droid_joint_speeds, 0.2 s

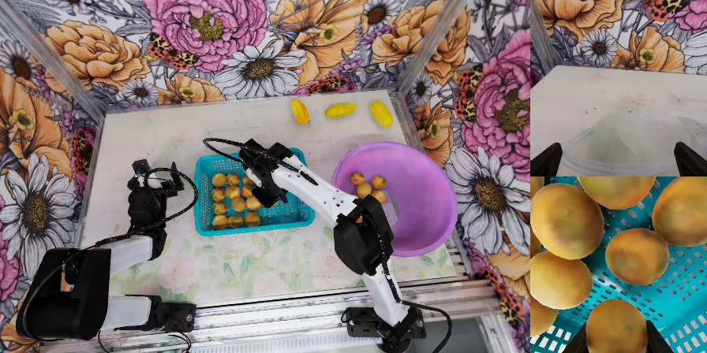R joints 43 132 114 -72 0 0, 328 1 55, 0 0 -100, 68 -73 0, 43. L joints 0 90 20 56 -13 -4, 392 339 116, 95 22 -23, 23 -97 1, 93. Camera 45 4 822, 42 2 -91, 2 -100 -1

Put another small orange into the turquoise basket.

[0.00, -0.01, 0.00, 0.00, 0.00, 0.00, 0.59, 0.00, 0.00, 0.00, 0.00, 0.00, 0.00, 0.00]
